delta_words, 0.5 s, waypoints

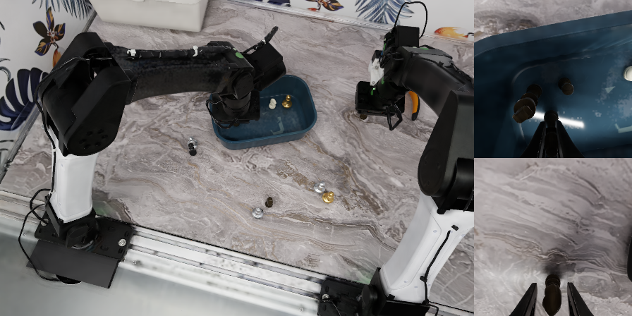R 316 693 432, 3 97 23, 99 0 -12, 31. L -6 682 407, -1 97 23, 100 0 1, 12. Camera 722, -1 92 40, 100 1 0

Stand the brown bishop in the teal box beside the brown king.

R left 1 down 6 near 3 tipnear 1 open 1 L down 1 tipaway 0 close 12
